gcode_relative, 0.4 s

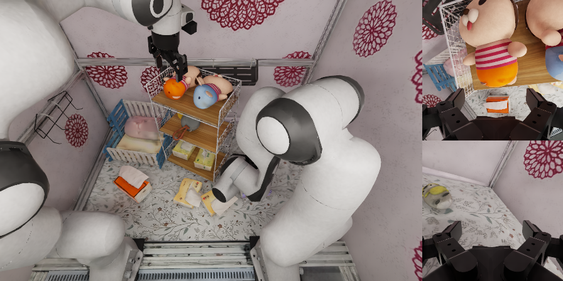R 392 -294 118, 72 -63 -29, -47 -75 46, 85. L 446 80 543, 19 11 -97, -62 -76 -21, 85. Camera -140 -48 878, 65 -2 -76, -2 -100 1

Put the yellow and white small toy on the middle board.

T1 G91 G1 X79.4 Y19.8 Z-13.3 A20.2 B5.0 C11.4 S84.9
T2 G91 G1 X0.0 Y0.0 Z0.0 A0.0 B0.0 C0.0 S85.0
